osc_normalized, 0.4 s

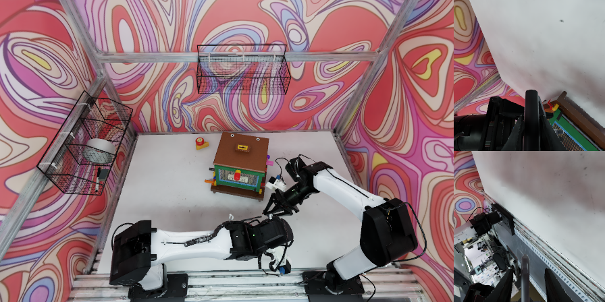R 200 -90 154, -29 72 -63, 1 -66 -75, 34. L 142 -108 175, 50 -55 -67, -5 75 -66, 15. Camera -119 63 905, 63 -1 -77, -2 -100 -1

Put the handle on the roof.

[0.082, -0.208, 0.201, -0.053, -0.297, 0.042, 0.27, 0.115, 0.216, 0.241, -0.190, 0.112, 0.367, 1.00]
